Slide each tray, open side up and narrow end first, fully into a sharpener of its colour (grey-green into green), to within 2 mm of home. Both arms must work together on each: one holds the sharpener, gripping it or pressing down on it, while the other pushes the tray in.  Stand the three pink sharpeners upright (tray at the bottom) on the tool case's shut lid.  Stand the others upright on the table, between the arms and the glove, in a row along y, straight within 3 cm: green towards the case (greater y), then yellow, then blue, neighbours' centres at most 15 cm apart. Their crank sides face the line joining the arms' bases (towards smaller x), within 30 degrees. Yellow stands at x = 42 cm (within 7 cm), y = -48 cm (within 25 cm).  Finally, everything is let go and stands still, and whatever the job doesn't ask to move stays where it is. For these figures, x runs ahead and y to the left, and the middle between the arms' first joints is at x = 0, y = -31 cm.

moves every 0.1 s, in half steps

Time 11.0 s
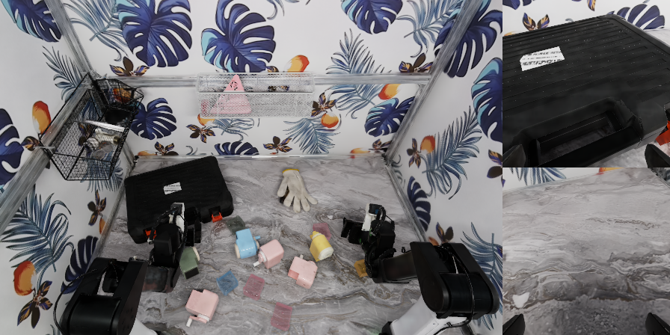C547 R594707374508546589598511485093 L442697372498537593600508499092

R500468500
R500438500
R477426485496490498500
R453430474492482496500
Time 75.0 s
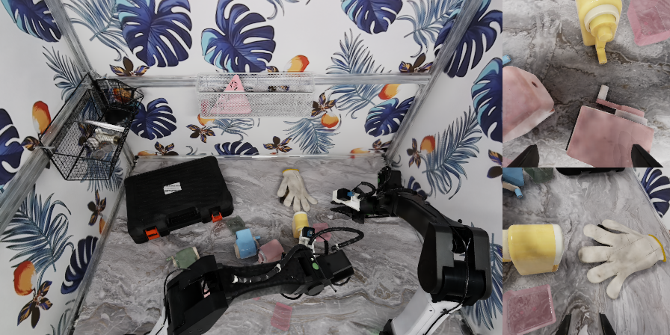C547 R568689377427557537522468592021 L535696332502583556598509483071

L477460431484510493500
L468466416480512495500
L477462437486508493500
L479466435484508491505
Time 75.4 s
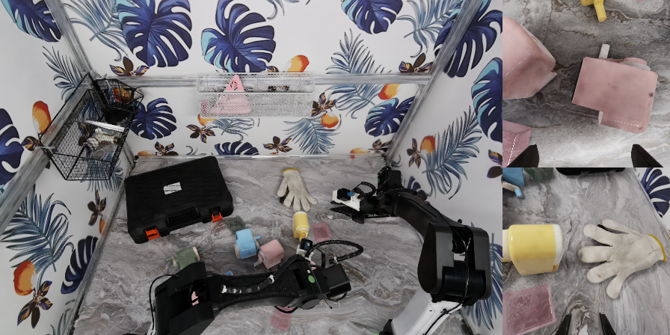C547 R568689377427557537522468592021 L531697320504587548597509477072

L477476433484508491505
L472484425482510493500
L481476439486508491500
L488474449486506489500
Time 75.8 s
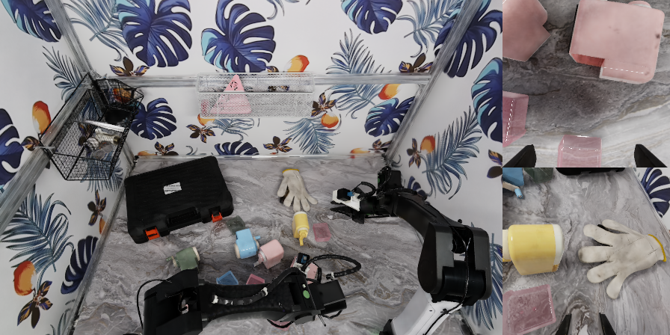C547 R568689377427557537522468592021 L527700311504591541595508471076

L490476459488504489500
L488480461490504492500
L492478468492504490500
L495474470494504490500
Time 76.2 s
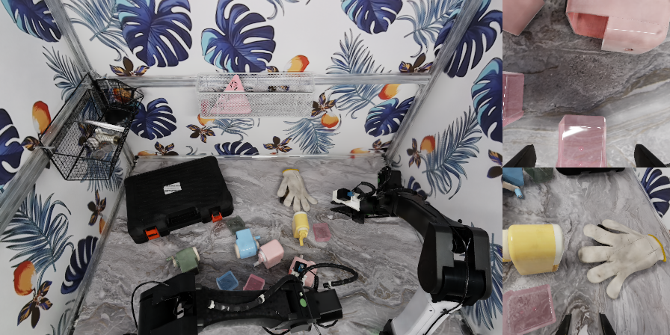C547 R568689377427557537522468592021 L524703304504594535594508468076

L499470476495502488500
L503468482497502488500
L501470484497500488500
L501470484497500488500
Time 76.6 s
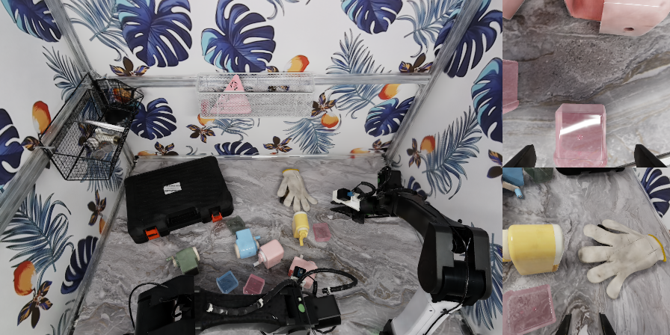C547 R568689377427557537522468592021 L524704301504595532594507466076

L501470482497502488500
L503466488499500488500
L504464494499500488500
L506462498501500488500
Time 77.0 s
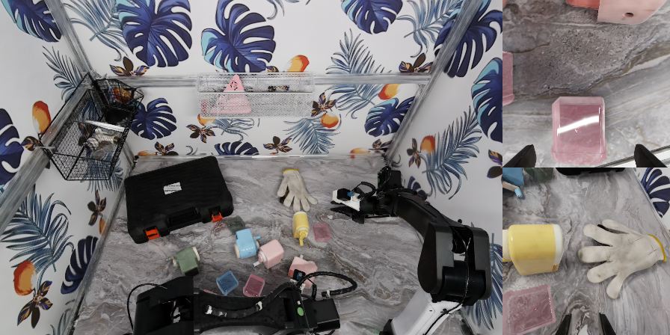C547 R568689377427557537522468592021 L523705300505595531594506465076

L506462500501500488500
L504462500501500488500
L504462500501500488500
L504466500502500490500
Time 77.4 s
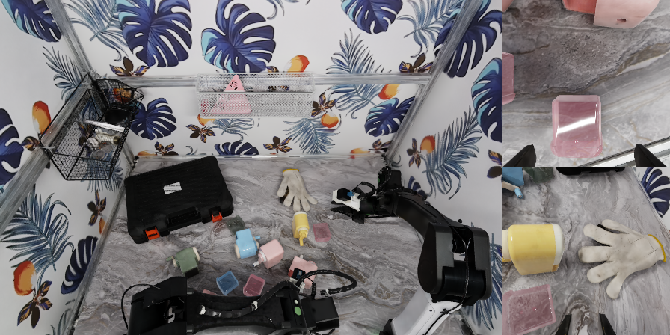C547 R568689377427557537522468592021 L524702299508595531594504465076

L502480500
L500494502
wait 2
L490522506500498502500
L482540507
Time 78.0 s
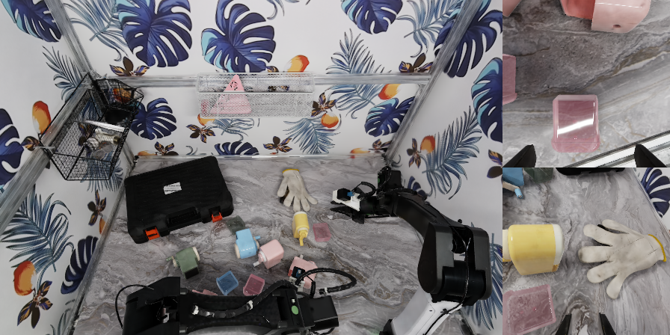C547 R568689377427557537522468592021 L523701299510595531594502465076

L480544507
L494540510
L509532516502498494500
L513532519502498494500
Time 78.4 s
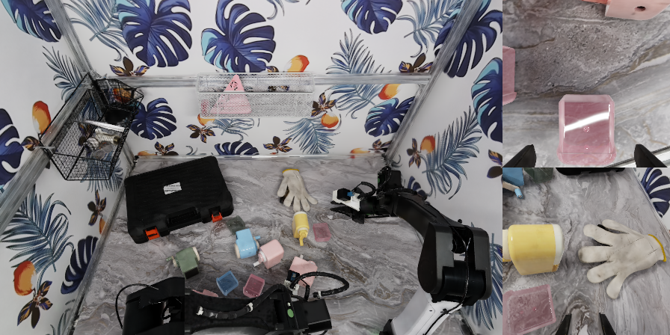C547 R568689377427557537522468592021 L521706300509595531594502466076

L507536516
L505536514
L503538514
L501538512
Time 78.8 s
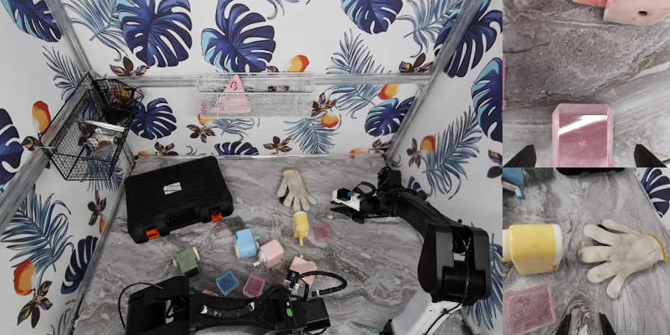C547 R568689377427557537522468592021 L522709301511594531594500467076

L499538512
L499538512
L498532510
L498526510
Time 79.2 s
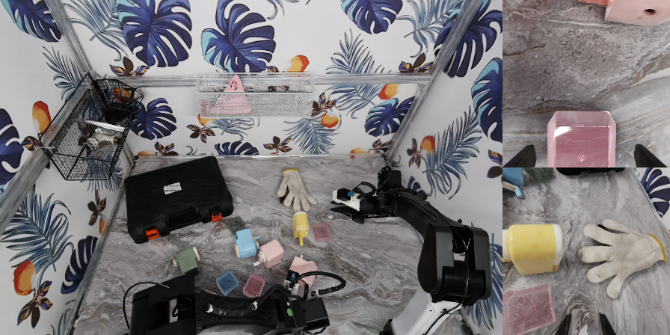C547 R568689377427557537522468592021 L522712302511594531594500467076

L498522508
L496520508
L496520506
L494520506500502506500
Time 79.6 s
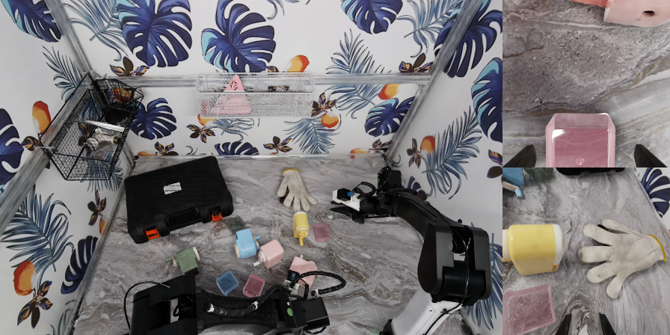C547 R568689377427557537522468592021 L523712302511594531594500467076

L494518506
L496512504
L500504502
hold
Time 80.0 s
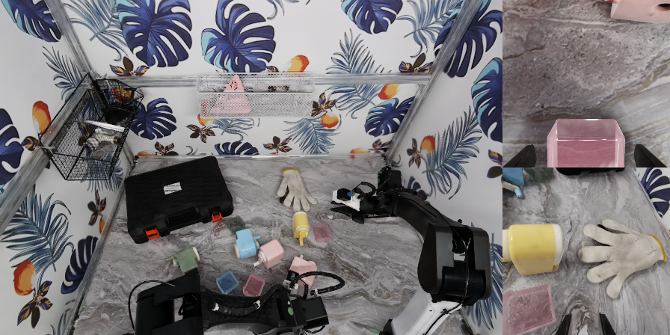C547 R568689377427557537522468592021 L522714303509595531594502466076

hold
hold
L500500498500498500460
L500500498500498500460
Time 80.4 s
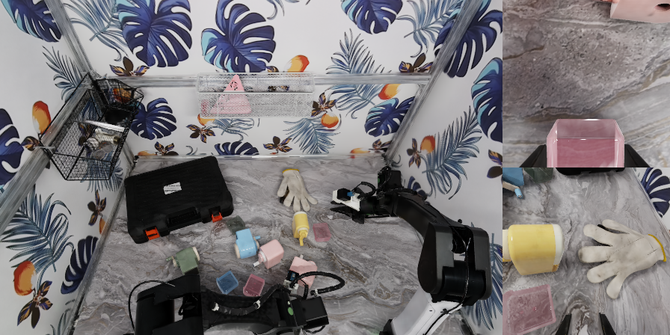C547 R568689377427557537522468592021 L522714303509595531594502466052

L500500500500498500460
L500500500500500500460
L500500498500500500460
L500500500500500500460
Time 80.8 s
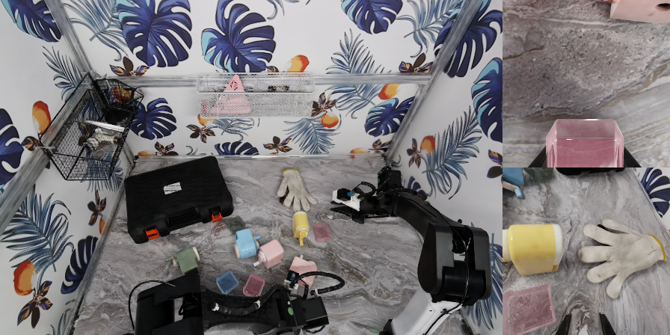C547 R568689377427557537522468592021 L522714303509595531594502466047

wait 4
L500470500
L500440500
L519426517500504498490
L536418536500510496490
L549442554500516496490
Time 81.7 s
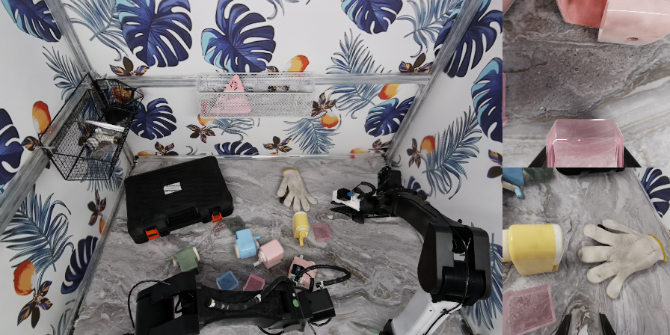C547 R568689377427557537522468592021 L526706306510594532594502465047

L551472565500520498490
L545504556498524504490
L542522548498524504490
L546518542498524500490
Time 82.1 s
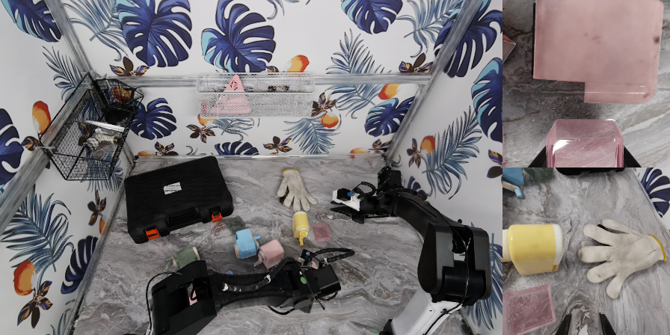C547 R568689377427557537522468592021 L531708316509595530591504458047

L547506532498520496490
L539510522500516492490
L528516509500512492490
L520516505500508492490
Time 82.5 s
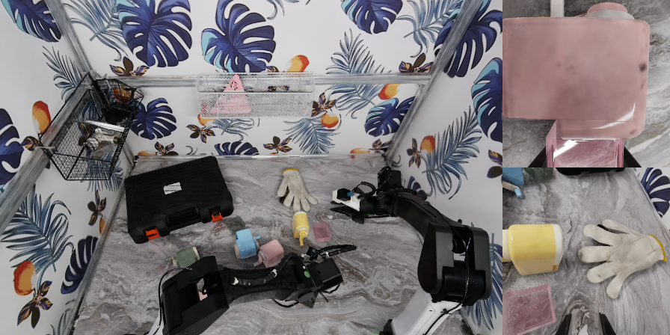C547 R568689377427557537522468592021 L535711319512595529588503453047

L514522503500504494490
L510524502
L508518502
L508516502
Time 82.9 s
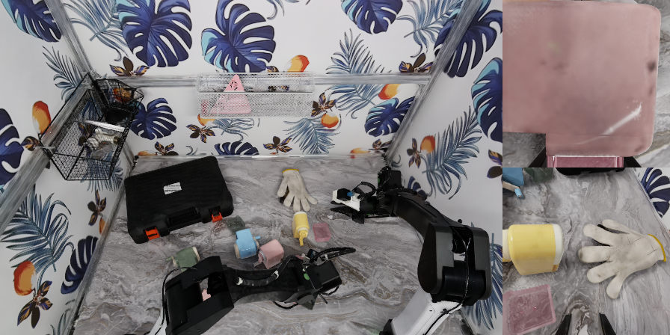C547 R568689377427557537522468592021 L536714319513595529588503452047

L508514502
L506512502
L504512500
L502510500498502500514
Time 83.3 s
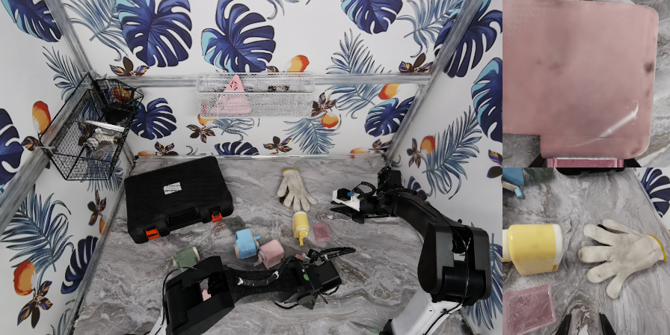C547 R568689377427557537522468592021 L536714319514594530588502452048

L502510500
L502506500498502500510
L502500500
L504494500498502498516
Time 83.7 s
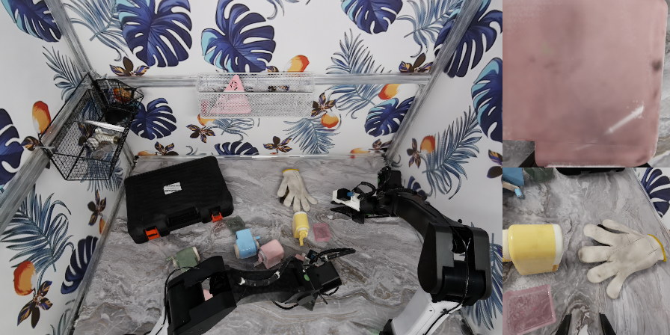C547 R568689377427557537522468592021 L536715319513595529588503452062

L504490500498502498518
L504492502500502498510
L504490502
L504490502
L504490502
L504490502
L502490502
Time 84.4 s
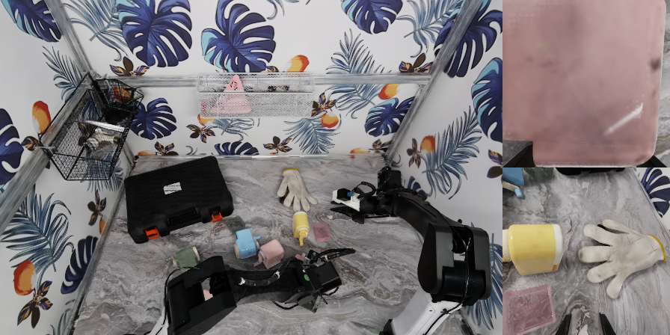C547 R568689377427557537522468592021 L536715319513595529587503451076

L504490502
L504492502
L504492502
L504492500
L504492500
L504492500
L504492500
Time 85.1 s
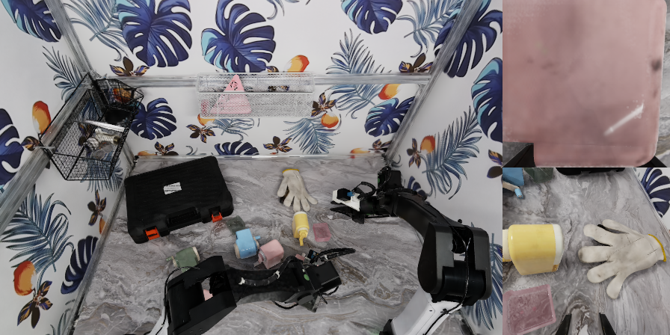C547 R568689377427557537522468592021 L536715319513595529587503451076

R493508476496502502516 L500462494
R484514453492506504516 L495434488
R486508451494506504509 L495432486
R484494451498508504528 L479424487504500494500
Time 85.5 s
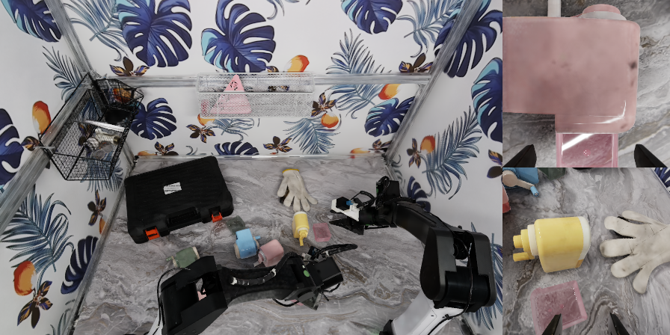C547 R567694369427559535525476594043 L536708319514595529587502451076

R478488451500508504528 L459428488506500496500
R475496443498508504514 L447438487506500498500
R475500441496510506521 L428454493510500498500
R477500445496512506521 L416470500514502499500
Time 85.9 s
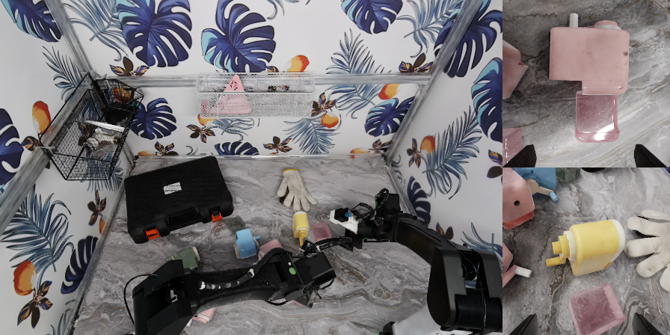C547 R564696359427558535529481594073 L531697317519593531587498451076

R477502445496512506511 L408480506518502499500
R475500445496512506509 L413474516520502493500
R477502443494512506509 L421466522525502489500
R477504443494512506505 L425466522525502489500
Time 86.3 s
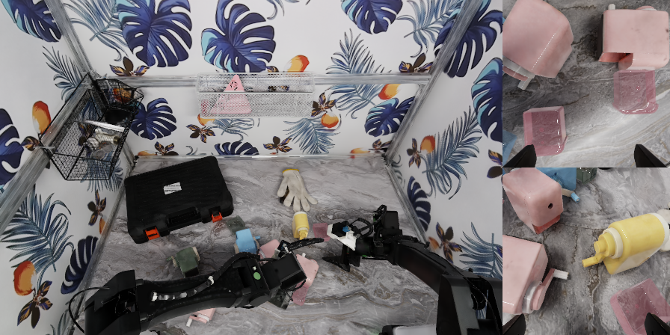C547 R560699347427558535534488593092 L515693317522591537586500450076

R477506443494512506500 L427468523525502489500
R477506443494512506500 L425470522524502491500
R477506445494512506500 L423472520522502491500
R479506445494514506500 L423472520522502491500
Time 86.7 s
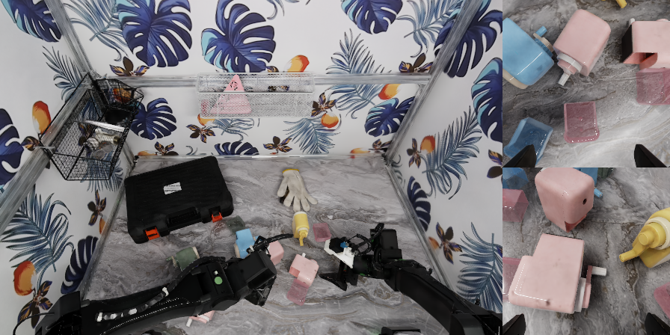C547 R555702333427559534539496592092 L501686320528584546586499449076

R479508445492514506500 L423472518522504493500
R479510445492514506500 L425476516522504493500
R487504469494512504500 L425476514522506493500
R494498492498510502500 L425480512520506495500
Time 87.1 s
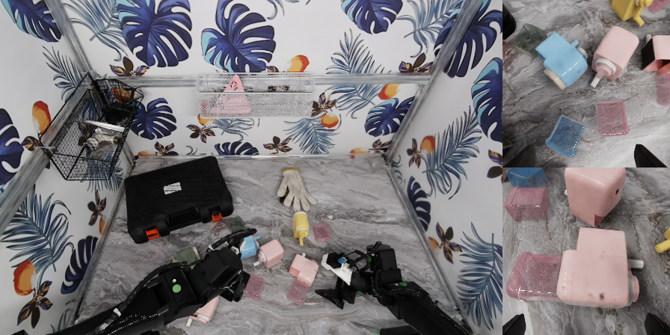C547 R552704324427559534543501590092 L487679322533576556587499450076

R502494510500508500500 L433482511516508495500
R500494510 L458492504510510498500
R500492508 L468502500506510500500
R498492508 L474506497504512502500
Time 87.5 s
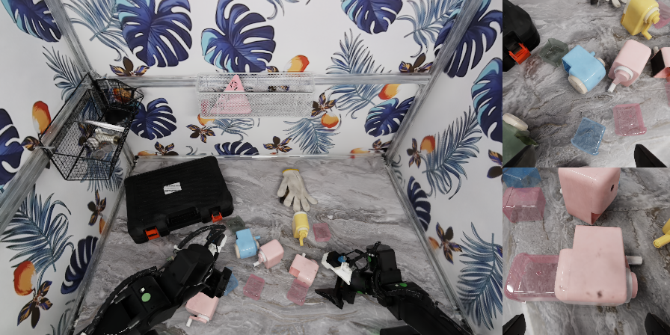C547 R552705324428560535546503589092 L477675324536570561587500450076

R498490508506500500500 L470506499504508500500
R498492508506500500500 L476504499506508498500
R500492506 L484506497504510498500
R500494504 L490510498502510500500
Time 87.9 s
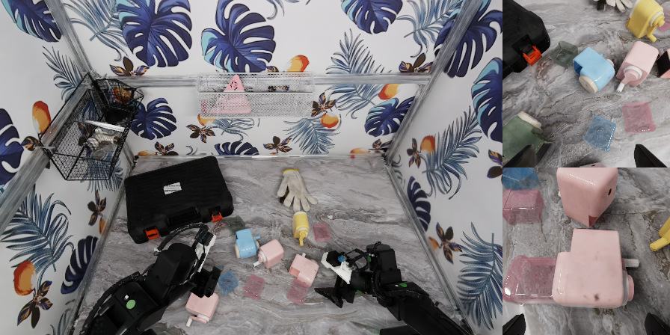C547 R552704325428559537546501589092 L472673324537568564586500450076

R500496502 L492510498502508500500
L494510498502508500500
L492508500502506500500
L492506502
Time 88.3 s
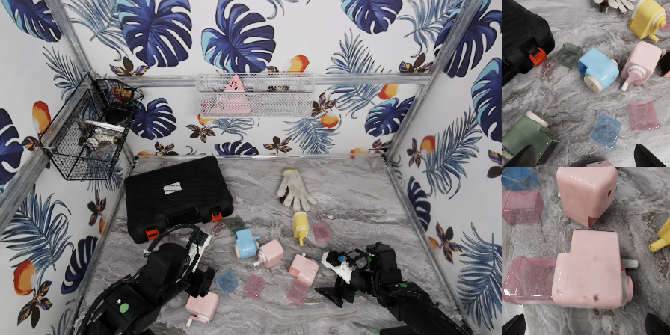C547 R552704325428559537546501589092 L469672325537566565586501449076

L498508500
L504510500500506498500
L508510500500506498500
L508508500
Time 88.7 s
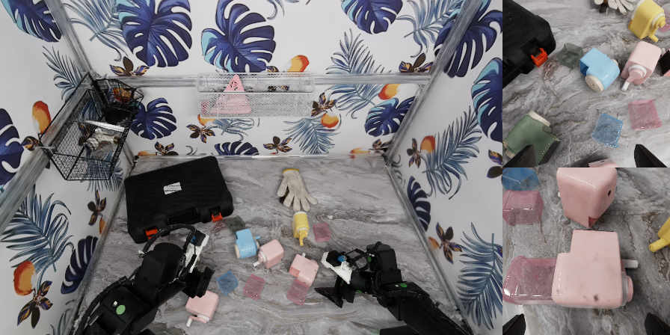C547 R552704325428559537546501589092 L468672324538566565585501448076

L508510500
L508510502
L508508502
L508500504
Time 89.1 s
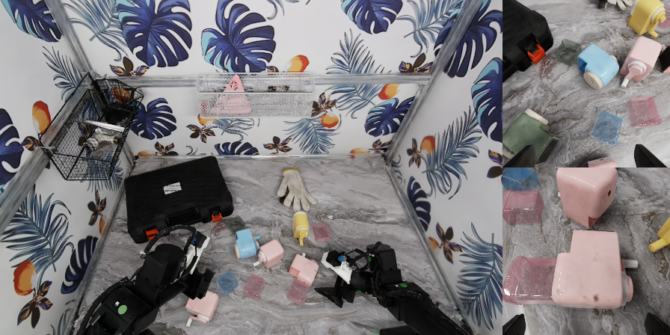C547 R552704325428559537546501589092 L468674324539567564585501447076

L506494504
L504494504
L502498502
hold
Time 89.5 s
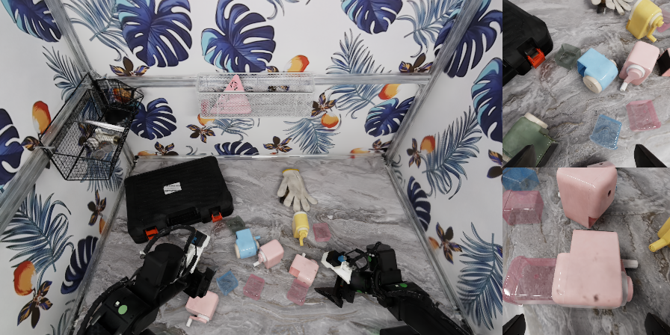C547 R552704325428559537546501589092 L469673325540565564585501447076

hold
hold
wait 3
L526514491
L551526484498498502500
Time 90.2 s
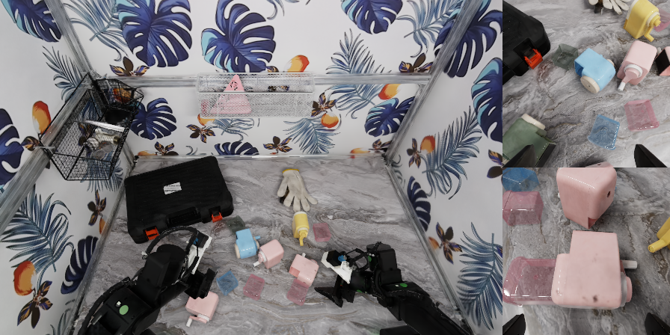C547 R552704325428559537546501589092 L470673324540565564584501446076

L547524486
L540524496498484500500
L540520504502476498500
L554524497502480496500
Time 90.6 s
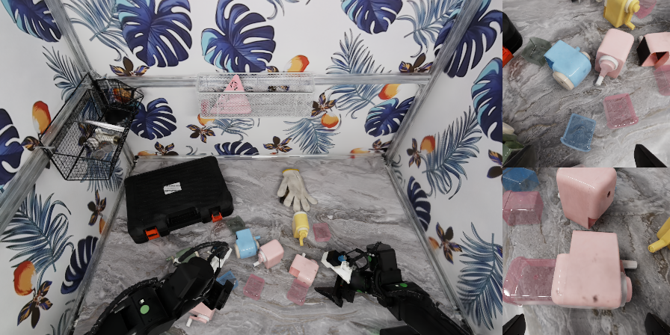C547 R552704325428559537546501589092 L483680318542569559580502440076

L560528497502478496500
L558524501504476494500
L558518503504476494500
L562516499504478492500
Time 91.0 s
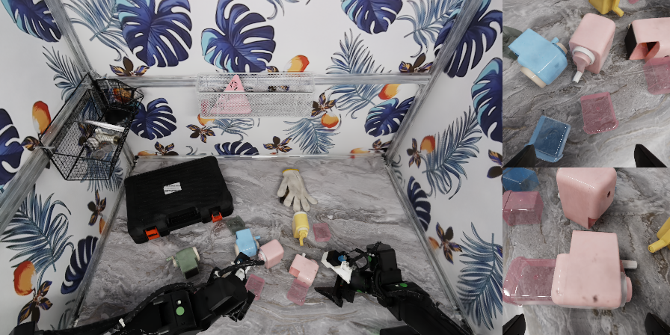C547 R552704325428559537546501589092 L494688315538572558582504442076

L566514499504478490500
L570508499507480488500
L578502500507480486500
L582498500507480486500
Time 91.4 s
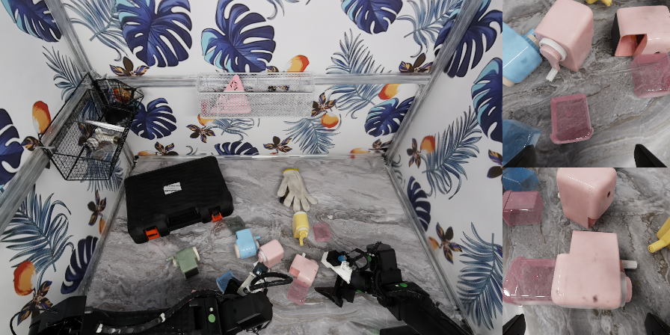C547 R552704325428559537546501589092 L504695311534573559583505445076

L580500498507482488500
L578504496504484490500
L574508496504484490500
L570510495504484492500
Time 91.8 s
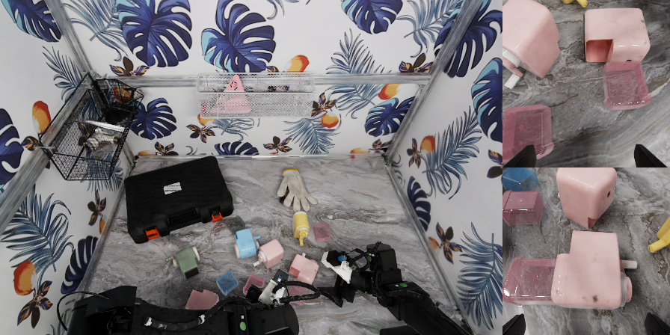C547 R552704325428559537546501589092 L517700308534573559585504447076

L550502500504486492500
L542500502504486494500
L536498504506488494500
L536500504506488496500
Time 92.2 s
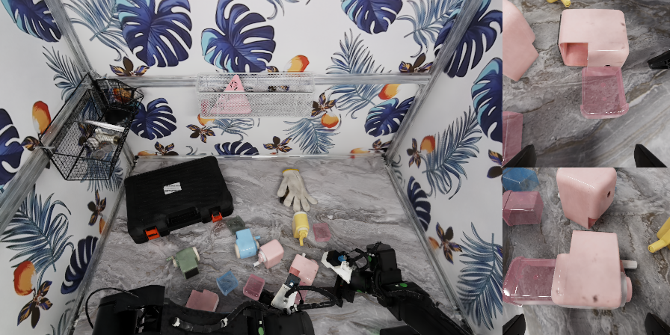C547 R552704325428559537546501589092 L524702307534573560586502449076

L528502501506490498500
L522498505504490498500
L520496507506490498500
L518498507506492500500
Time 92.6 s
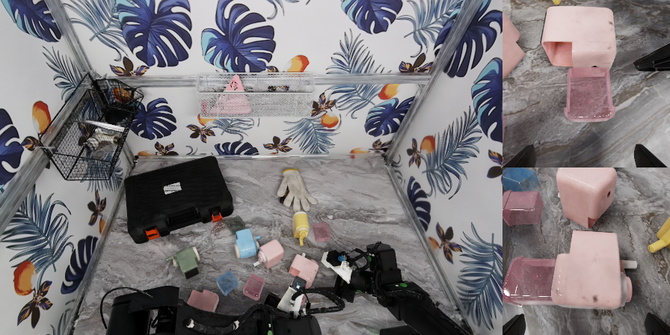C547 R552704325428559537546501589092 L528704306534573560587501450076

L518500505506492500500
L516500505506492500500
L514498505506492500500
L510494506506492500500
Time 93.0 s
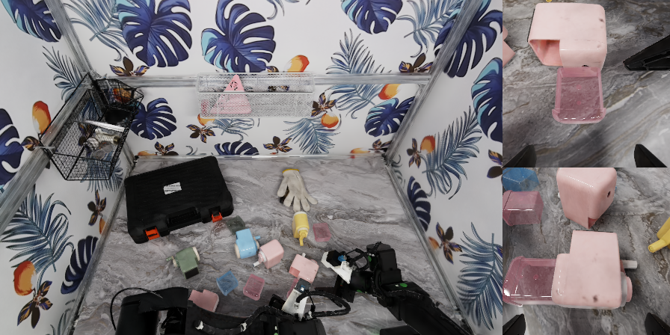C547 R552704325428559537546501589092 L531705305533573560587501450076

L504492508506492500500
L502492510506492500500
L500494510506492502500
L500494510506492502500
